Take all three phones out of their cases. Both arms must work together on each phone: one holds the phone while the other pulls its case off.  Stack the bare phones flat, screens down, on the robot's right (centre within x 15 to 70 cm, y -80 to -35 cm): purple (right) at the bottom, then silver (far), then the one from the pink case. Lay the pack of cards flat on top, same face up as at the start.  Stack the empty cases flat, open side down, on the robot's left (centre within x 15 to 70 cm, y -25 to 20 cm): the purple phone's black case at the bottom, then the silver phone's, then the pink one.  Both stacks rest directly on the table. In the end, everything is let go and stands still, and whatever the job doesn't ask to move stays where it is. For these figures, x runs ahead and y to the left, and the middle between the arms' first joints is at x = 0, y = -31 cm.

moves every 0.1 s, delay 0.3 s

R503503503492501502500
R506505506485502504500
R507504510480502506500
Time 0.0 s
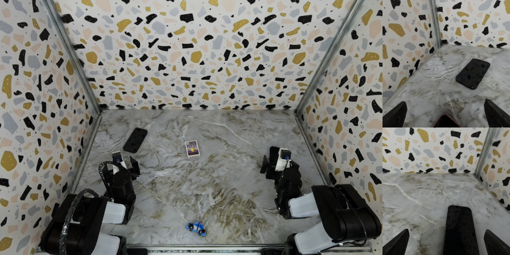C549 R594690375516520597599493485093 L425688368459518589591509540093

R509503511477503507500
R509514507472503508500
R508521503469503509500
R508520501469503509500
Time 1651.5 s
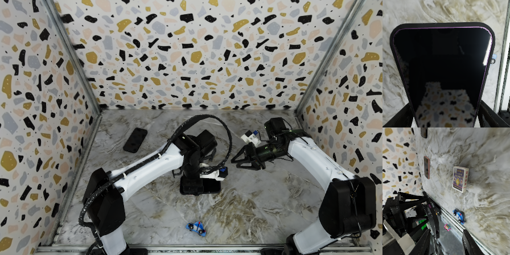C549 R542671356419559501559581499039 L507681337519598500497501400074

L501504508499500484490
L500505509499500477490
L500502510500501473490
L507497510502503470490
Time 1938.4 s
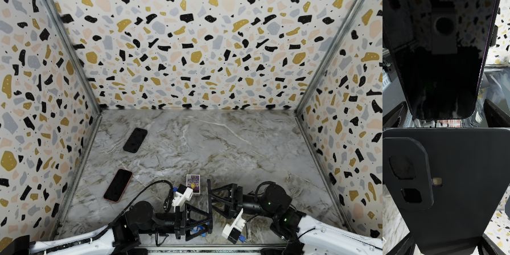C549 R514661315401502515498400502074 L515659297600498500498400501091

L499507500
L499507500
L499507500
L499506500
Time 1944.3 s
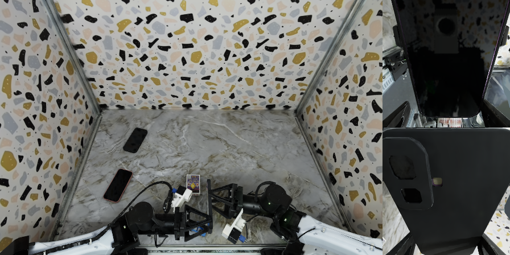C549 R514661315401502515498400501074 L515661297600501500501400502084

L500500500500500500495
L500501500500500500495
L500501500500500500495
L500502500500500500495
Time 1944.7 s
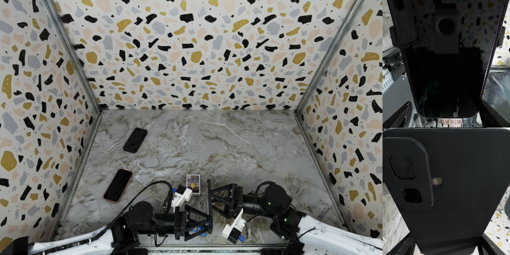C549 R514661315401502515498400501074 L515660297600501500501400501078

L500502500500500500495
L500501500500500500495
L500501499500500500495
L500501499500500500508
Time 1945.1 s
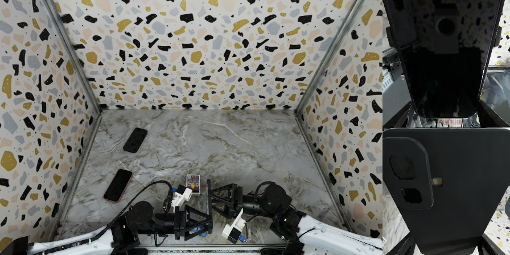C549 R514661315401502515498400501074 L515660297600500500500400501074

hold
hold
hold
L500501500500500500490
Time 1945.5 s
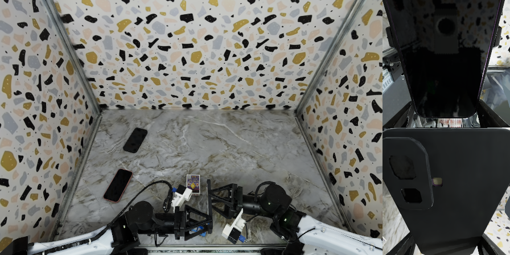C549 R514661315401502515498400501074 L515660297600500500500400501074

hold
hold
hold
hold
hold
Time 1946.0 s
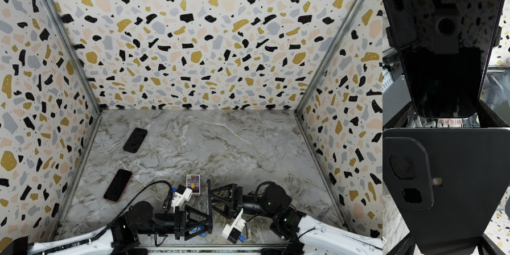C549 R514661315401502515498400501074 L515660297600500500500400501074

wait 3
R500500500500500500516
R499500500500500500516
R500499500500500500513
L500497500
R500502500 L500497500
L500497500
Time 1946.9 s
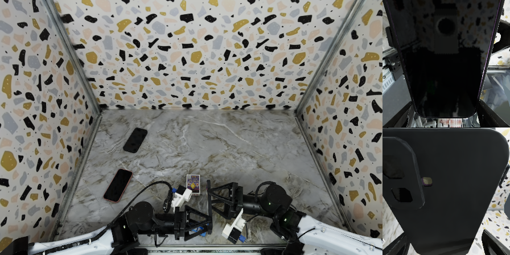C549 R514661315401502515499400502087 L514661297600501500501400502074

L500497500
L500497500
L500498500
L500498500
L500498500
L500498500
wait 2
L500498500
L500498500
L500498500
L500498500
L500498500
R503501500
R507501500 L500498500
R509501500 L500498500
R510501500
R509502500
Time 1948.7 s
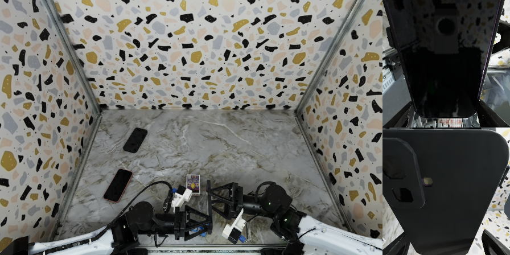C549 R514661315401502515498400501088 L515661297600501500501400502074

R509503499
R509504499
R508509499
R505513499498499497500 L500497500
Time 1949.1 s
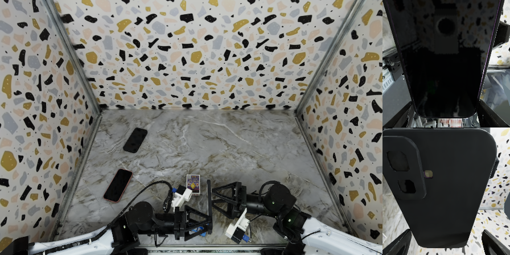C549 R517659315401501516499400501088 L515661297600501500501400501074

R503516498497499497500 L500497500
R501517498497499497500 L500497500
R501517499496499497500 L500497500
R501516499497499497500 L500497500
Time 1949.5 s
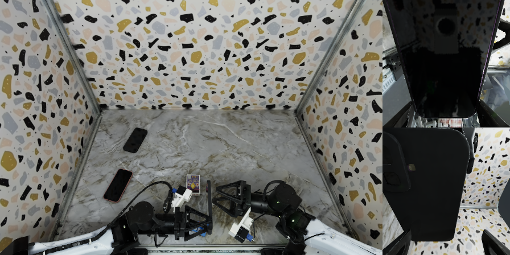C549 R519657315401499516501400498088 L515661297600502500502400502074

R501516499497499497500 L500497500
R501514500497500497500 L500497500
R501509500 L500497500
R501504501 L500497500
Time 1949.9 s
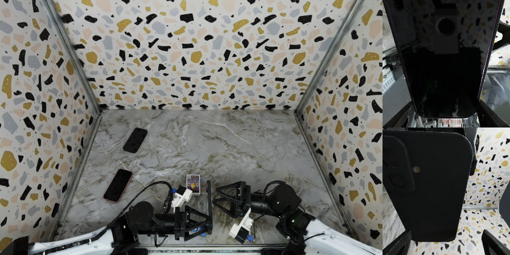C549 R519658315401500515500400499088 L515661297600502500502400502074

R500503501 L500497500
R500502500 L500497500
L500497500
L500497500
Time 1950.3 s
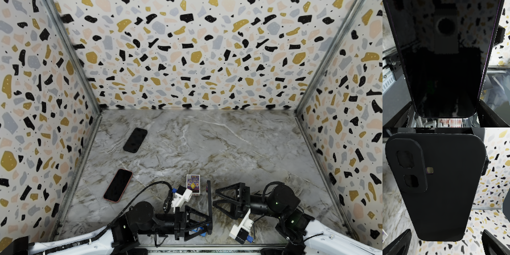C549 R519660315401501515499400500088 L515661297600502500502400502074

L500498500
L500498500
L500498500
L500498500
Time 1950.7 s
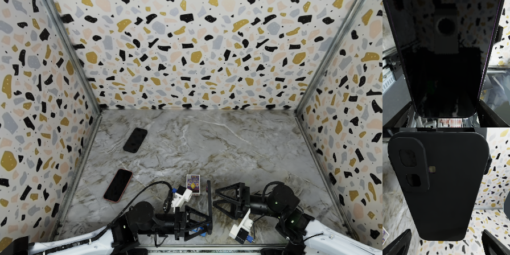C549 R519661315401502515498400501088 L514661297600502500502400502074

R500502491500498501460 L500498500
R500505482500495501460 L501498500
R500507474500493501460 L501498500
R499506472500493501460 L500498500
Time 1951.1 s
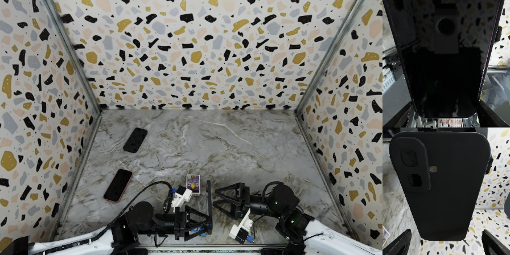C549 R519661315401502515498400501079 L514661297600502500502400502074

R499504482500496500461
R499505486500497500480
R499506488499498500500
R500507486500497500500
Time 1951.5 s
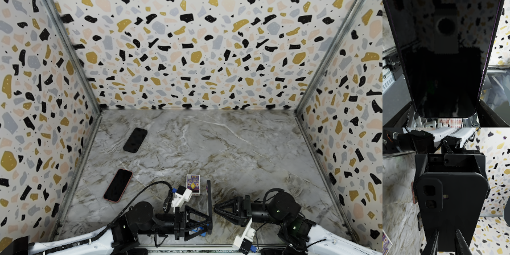C549 R519663306400502506498400500011 L514661297600501500501400502074

R500503491
R500501494
R499501494500500500500
R500502492500499500500
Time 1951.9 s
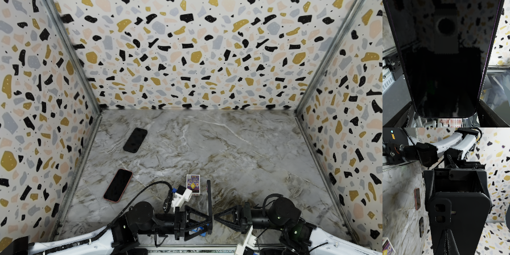C549 R519666301400502502498400501000 L514661297600501500501400502074

R500503494
R500504494500499500500
R499504493
R499502496
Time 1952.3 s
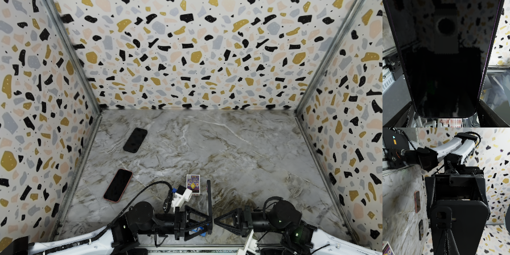C549 R519666298400502500498400500000 L514661297600501500501400502074

hold
R500498502
R500498502
R500498501
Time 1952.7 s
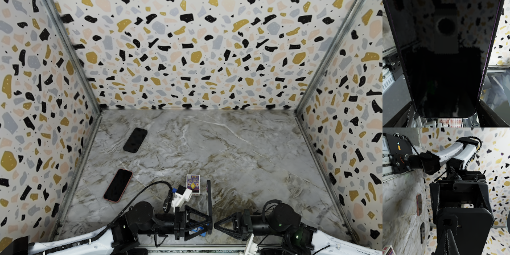C549 R519668296400503498497400501000 L515661297600501500501400502074

R500498501
hold
hold
hold
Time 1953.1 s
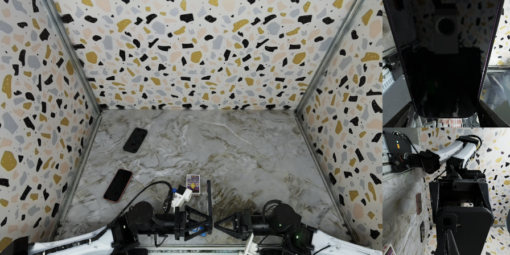C549 R519667296400502499498400501000 L515661297600501500501400502074

hold
R499499499500499502500
R497499499500499503500
R496497499500499506500
R495495500500500507500
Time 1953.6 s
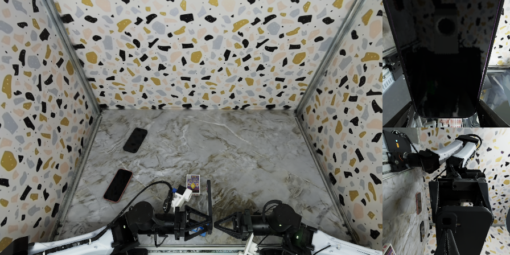C549 R519667297400502499498400500000 L515661297600501500501400502074

R496493501500500508500
R496488501501500510500
R498487501501500509500
R499487500501500507500
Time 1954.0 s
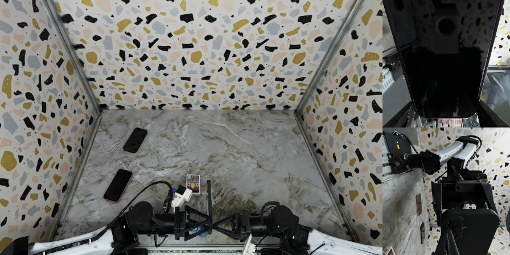C549 R518669296400500498499400501000 L515661297600501500501400502074

R500488500501501505500
R500489500501500504500
R500491500500500503500
R500493501
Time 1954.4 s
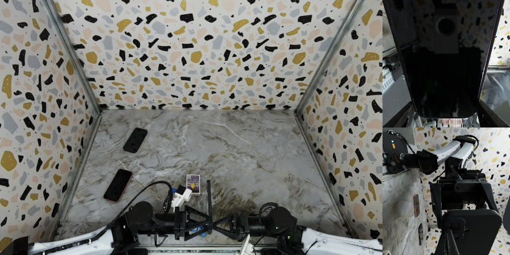C549 R517669296400497498503400501000 L514661297600501500501400502074

R500494500
R500495501
R500496500
R500497500
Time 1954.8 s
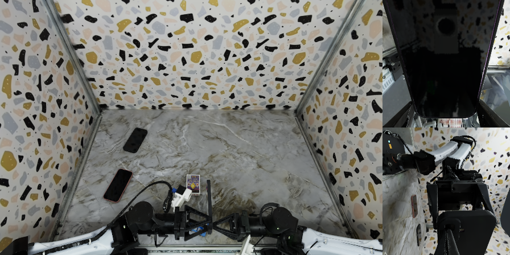C549 R517668296400495498505400501000 L514661297600501500501400502074

R500497500
R499498500
hold
hold
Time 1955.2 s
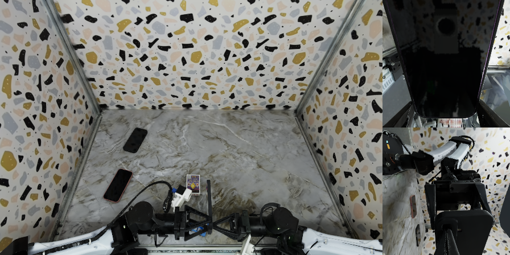C549 R517667296400494498506400501000 L514661297600501500501400502074

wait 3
R499498501 L501501499
R499497500 L502502499499501501490
R499497500 L502502500
R498497500501500500500 L502502499
R498498500
R499499500
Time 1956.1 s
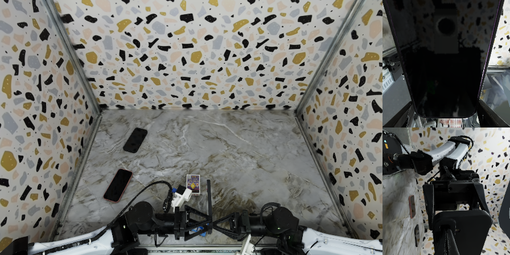C549 R517667296400493498507400501000 L514661297600501500501400501074

R499497500
R499497500
R499498500
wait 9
R498498499 L501503499
R498497499500500501500 L502504498499501502490
R498496499 L502504498
R498494499501499501500 L502504498
R498493498 L502504498
R498493498 L502504498
